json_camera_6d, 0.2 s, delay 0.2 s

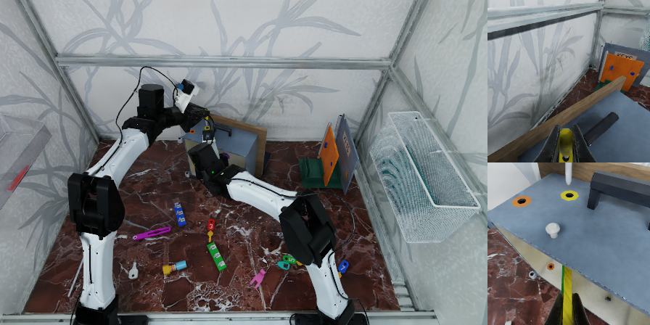R -110 -12 933, -15 -32 94, 99 -12 12, 6. L -129 -166 919, 80 -23 55, 55 64 -54, 12. Camera 902, 2 -65 -76
{"right": {"position": [-0.110, -0.012, 0.933], "rotation": [-0.078, -0.941, -0.330, 0.985, -0.123, 0.119], "gripper": 0.006}, "left": {"position": [-0.129, -0.166, 0.919], "rotation": [0.230, -0.737, -0.636, 0.551, 0.637, -0.539], "gripper": 0.012}}

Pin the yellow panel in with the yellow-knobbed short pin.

{"right": {"position": [-0.106, -0.009, 0.937], "rotation": [-0.089, -0.947, -0.308, 0.984, -0.131, 0.120], "gripper": 0.000}, "left": {"position": [-0.128, -0.164, 0.925], "rotation": [0.232, -0.742, -0.630, 0.554, 0.633, -0.541], "gripper": 0.000}}
